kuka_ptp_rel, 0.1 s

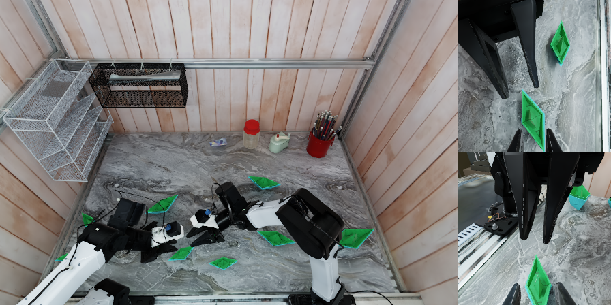R joints 46 112 55 16 -65 -37, 179 93 98, -44 86 -26, 90 44 -3, 32. L joints -20 50 34 -49 35 52, 151 148 120, 13 -66 -74, -98 -17 -2, 17. Camera -141 -28 901, 65 0 -76, -1 -100 -1

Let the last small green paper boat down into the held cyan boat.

R: PTP_REL {A1 0.03, A2 0.01, A3 0.14, A4 -0.02, A5 0.03, A6 0.06}
R: GRIP(32.8)
L: GRIP(17.4)
